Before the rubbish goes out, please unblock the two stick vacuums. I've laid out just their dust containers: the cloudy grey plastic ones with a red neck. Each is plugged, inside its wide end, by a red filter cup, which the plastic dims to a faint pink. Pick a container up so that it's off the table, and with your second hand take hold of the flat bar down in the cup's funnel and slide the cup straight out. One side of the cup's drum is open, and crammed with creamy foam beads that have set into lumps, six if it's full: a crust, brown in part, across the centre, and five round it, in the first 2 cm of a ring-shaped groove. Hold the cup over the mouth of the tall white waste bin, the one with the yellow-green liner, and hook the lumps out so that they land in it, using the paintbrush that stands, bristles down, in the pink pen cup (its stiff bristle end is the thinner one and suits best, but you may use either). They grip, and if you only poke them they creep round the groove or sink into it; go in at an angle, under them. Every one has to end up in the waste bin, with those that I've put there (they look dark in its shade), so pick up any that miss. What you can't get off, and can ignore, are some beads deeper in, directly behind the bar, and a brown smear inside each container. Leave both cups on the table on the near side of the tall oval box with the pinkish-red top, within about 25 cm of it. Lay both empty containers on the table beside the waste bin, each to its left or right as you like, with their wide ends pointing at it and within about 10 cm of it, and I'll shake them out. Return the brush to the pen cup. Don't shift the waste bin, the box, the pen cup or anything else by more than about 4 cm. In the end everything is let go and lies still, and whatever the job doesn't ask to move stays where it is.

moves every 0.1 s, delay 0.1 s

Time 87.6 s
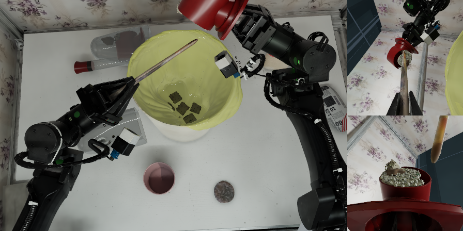C575 R515633341414466538491436423019 L474649309582476551525597504010

R506513503497504497490 L503512503499493508491
R506510501498503497490 L504505498500495507491
R507507500498503498490 L504500495501496506491
R506507499499503498490 L503498495502496505491
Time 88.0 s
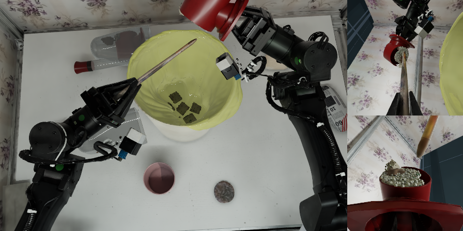C575 R516635342414470542487434426019 L474652309580483558517598505010

R506507499499503498490 L504496496503497505491
R506506500499503498490 L503495497503497504491
R505505501 L502495499502498503491
R504505501 L500494500
